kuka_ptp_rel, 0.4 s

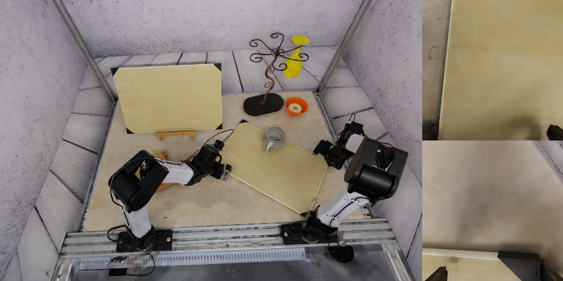R joints -30 100 54 -30 -10 12, 313 -454 23, 31 2 -95, -62 -76 -22, 79. L joints -44 103 42 14 1 -14, 299 6 23, 48 -50 -72, -57 -80 18, 93. Camera -149 44 891, 56 0 -83, -4 -100 -2

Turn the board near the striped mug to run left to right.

R: PTP_REL {A1 1.24, A2 4.42, A3 5.71, A4 -2.27, A5 -1.17, A6 -4.21}
R: GRIP(79.8)
L: PTP_REL {A1 -5.63, A2 -1.45, A3 -0.96, A4 -1.89, A5 -7.28, A6 -8.22}
L: GRIP(93.0)
